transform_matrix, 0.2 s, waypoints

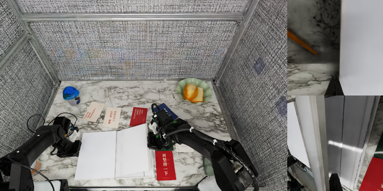R 205 -72 91, -4 55 -83, 4 -83 -55, 0. L 188 286 42, 0 -19 -98, 5 -98 19, 0. Camera -124 -53 888, 64 0 -77, 0 -100 0
right matrix: 0.998 0.043 -0.039 0.205 0.058 -0.832 0.552 -0.072 -0.009 -0.553 -0.833 0.091; gripper: 0.000
left matrix: 0.999 0.050 -0.003 0.188 0.049 -0.981 -0.186 0.286 -0.012 0.186 -0.982 0.042; gripper: 0.000

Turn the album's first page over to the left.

right matrix: 0.999 0.036 -0.040 0.205 0.052 -0.837 0.545 -0.073 -0.014 -0.546 -0.838 0.090
left matrix: 0.999 0.054 -0.002 0.189 0.052 -0.983 -0.177 0.288 -0.011 0.176 -0.984 0.042
